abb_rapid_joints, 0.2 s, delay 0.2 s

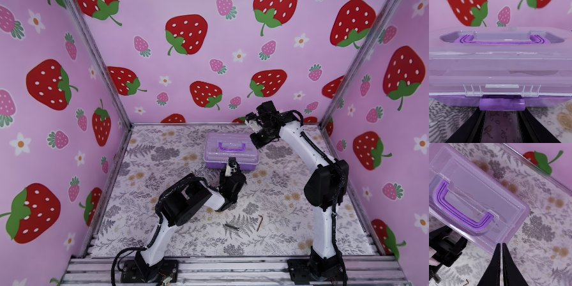R joints 21 122 120 -64 -4 -12, 470 -121 172, 37 20 -91, 53 -85 3, 4. L joints -49 125 60 42 -43 -16, 417 -11 51, 95 -7 -30, -7 -100 0, 45. Camera -117 65 880, 64 0 -77, -1 -100 -1
T_ROB_R: MoveAbsJ [20.9,121.6,120.1,-64.3,-3.5,-11.7], vmax, fine, tool0;
T_ROB_R: g_MoveTo 4.4;
T_ROB_L: MoveAbsJ [-49.5,125.3,60.5,41.8,-43.1,-16.1], vmax, fine, tool0;
T_ROB_L: g_MoveTo 45.1;

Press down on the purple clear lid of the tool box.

T_ROB_R: MoveAbsJ [21.3,121.0,110.5,-60.2,-3.7,-12.2], vmax, fine, tool0;
T_ROB_R: g_MoveTo 3.5;
T_ROB_L: g_MoveTo 32.4;
